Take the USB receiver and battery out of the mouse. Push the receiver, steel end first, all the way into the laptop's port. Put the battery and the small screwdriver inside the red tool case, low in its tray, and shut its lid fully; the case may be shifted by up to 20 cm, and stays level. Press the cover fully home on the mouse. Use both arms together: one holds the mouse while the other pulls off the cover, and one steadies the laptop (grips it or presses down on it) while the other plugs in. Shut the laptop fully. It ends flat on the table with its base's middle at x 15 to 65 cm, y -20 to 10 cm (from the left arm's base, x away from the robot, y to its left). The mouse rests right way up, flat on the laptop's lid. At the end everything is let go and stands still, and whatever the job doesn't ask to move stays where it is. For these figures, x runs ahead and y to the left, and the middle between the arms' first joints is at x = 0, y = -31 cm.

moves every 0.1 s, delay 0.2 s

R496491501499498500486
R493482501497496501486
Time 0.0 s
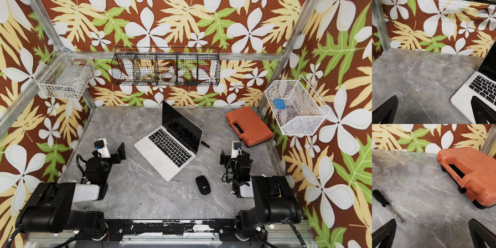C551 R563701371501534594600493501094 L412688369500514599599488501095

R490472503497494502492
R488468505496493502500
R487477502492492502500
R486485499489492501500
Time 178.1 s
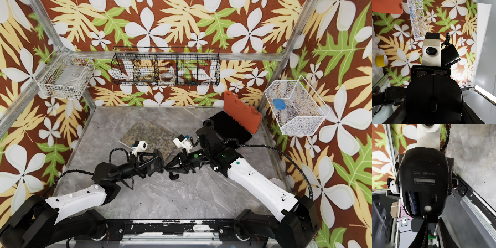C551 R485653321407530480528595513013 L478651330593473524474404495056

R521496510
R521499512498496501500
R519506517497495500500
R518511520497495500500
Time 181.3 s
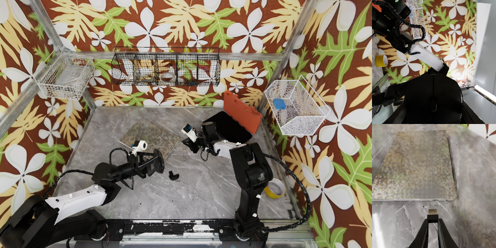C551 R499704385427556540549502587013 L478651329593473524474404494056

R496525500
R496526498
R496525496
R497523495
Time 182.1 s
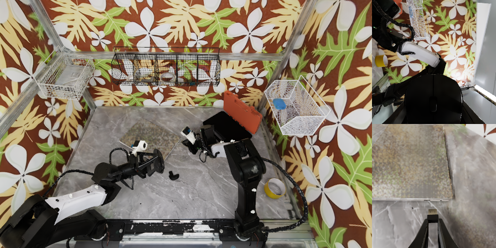C551 R499711388428554543550497587013 L478651329593473524474404494056

R498524492496499499500
R498523492496499499500
R498521492496499499500
R498518492497499499500
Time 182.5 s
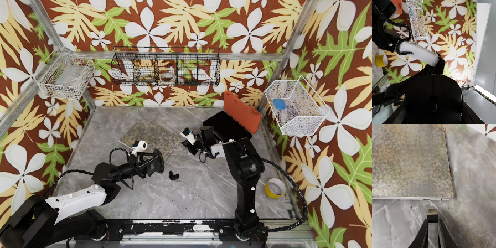C551 R499713388428554543550497587013 L478651329593473524474404494056

R498517492497499499500
R498517492496499499500
R498517492496499499500
R499515493496500499500
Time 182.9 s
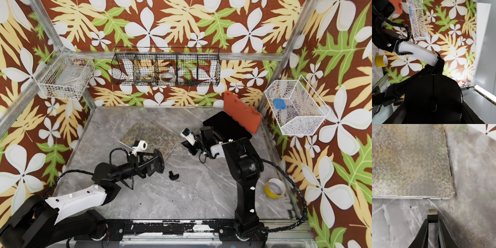C551 R499714388428554543550497587013 L478651329593473524474404494056

R500510495
R500503498
hold
hold
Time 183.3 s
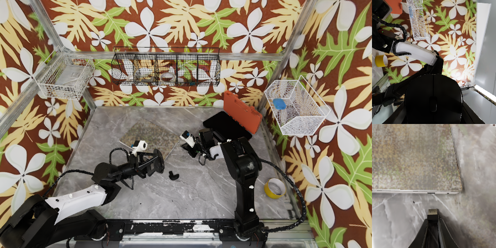C551 R498717386428556541549498587013 L478651329593473524474404494056

R500502500
R500503500
R500503500499500501516
R500503499499500500516
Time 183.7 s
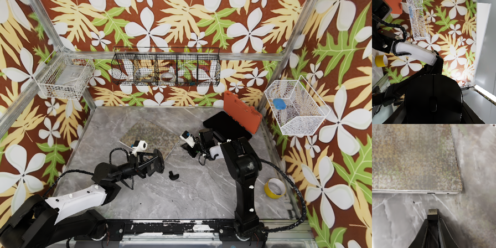C551 R498717386428556542549498587013 L478651329593473524474404494056

R501502499499500500511
hold
hold
hold
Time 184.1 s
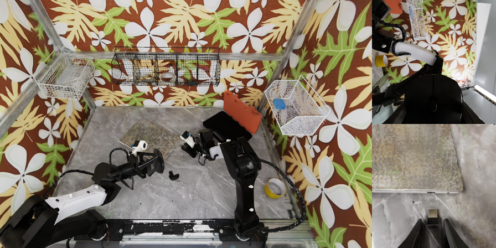C551 R498718386428556542549499587028 L478651329593473524474404494056

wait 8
R502486498
R505472496
R505459492499498500500
R504448491501496501500
R499446487502490502540
R495450482502485501540
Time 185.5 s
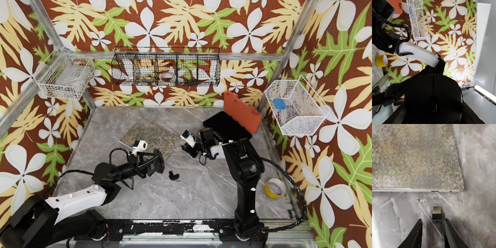C551 R499714384429558539549501587028 L478651329593473524474404494056

R489453476501479501540
R486454469501476501527
R485452464501473503518
R485450459501473504505
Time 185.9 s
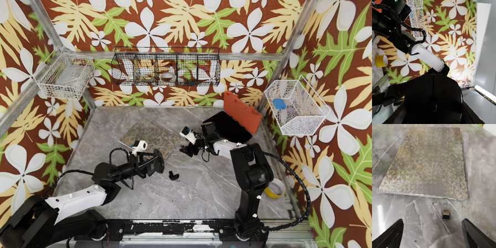C551 R498702379424558529538503593083 L478651329593473524474404494056

R485446455501472506500
R486443452501472507500
R488440450500473509500
R490438448500475511500
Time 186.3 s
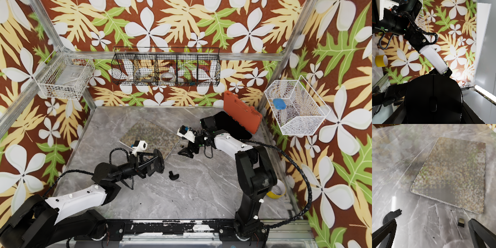C551 R494690369418557510515505599094 L478651329593473524474404494056

R493437446500477512500
R495435445500478513500
R497432447500479515500
R498431447500481516500
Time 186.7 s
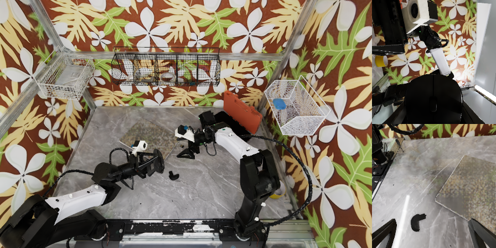C551 R491676357414550490493507599094 L478651329593473524474404494056

R499434448499483516500
R498436449499484516500
R495444456499487514500
R492453461499489513500
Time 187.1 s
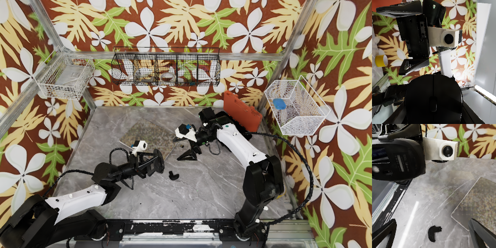C551 R491660345412539475476506597094 L478651329593473524474404494056

R488467469499492509500
R487475477500495507500
R487481484501497506500
R489486489501499505500
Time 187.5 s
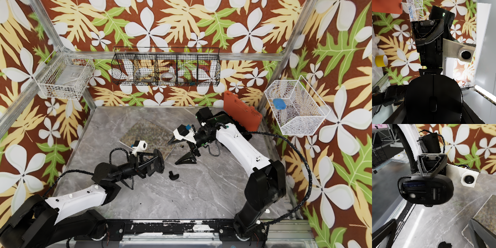C551 R488650335412532466465505594094 L478651329593473524474404494056

R490488493501499505500
R490488494501499504500
R491488494502499504500
R491489493502499504500
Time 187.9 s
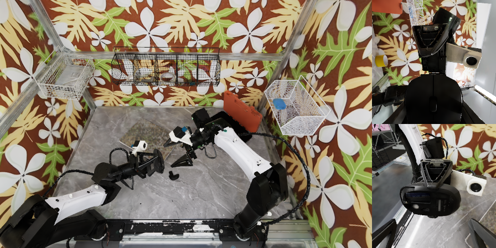C551 R484650333411530464464506593094 L478651329593473524474404494056

R493489494502499503500
R496488495503499503500
R498487496503500503500
R499488496503500503500
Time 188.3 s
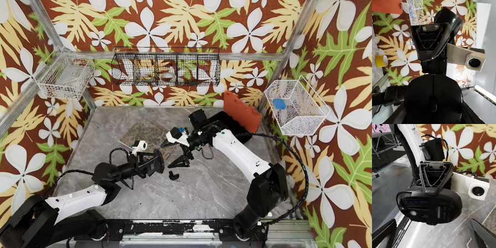C551 R481650332411529464464507593094 L478651329593473524474404494056

R500489496503500503500
R500489495503499503500
R500490495503499502500
R500494497
